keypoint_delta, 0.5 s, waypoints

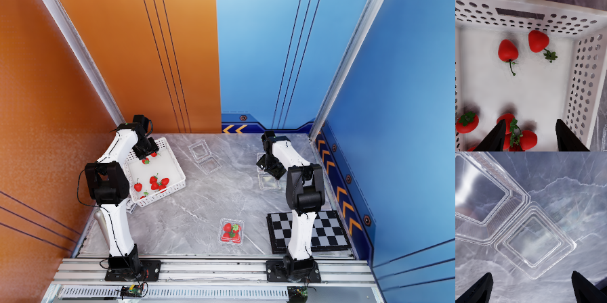R 202 804 538, 9 99 10, 72 0 -69, 84. L -398 758 624, -9 96 27, 82 -9 57, 53. Camera 892, -1 76 65, 100 1 0

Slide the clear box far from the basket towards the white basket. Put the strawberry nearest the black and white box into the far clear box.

R499501498503499497497500504 L464517527478503503472490496
